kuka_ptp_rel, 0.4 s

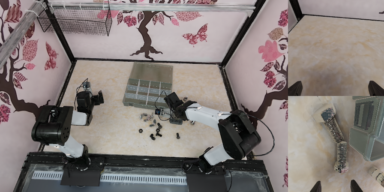R joints 35 87 44 -31 15 -50, 266 -172 54, 38 -4 -92, 92 -12 39, 37. L joints 0 89 21 46 -6 -4, 387 321 93, 91 10 -39, 12 -99 1, 88. Camera -161 0 897, 55 1 -83, 3 -100 0

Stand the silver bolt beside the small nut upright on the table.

R: PTP_REL {A1 -0.14, A2 0.71, A3 -0.26, A4 -0.05, A5 -0.30, A6 0.18}
R: GRIP(38.1)
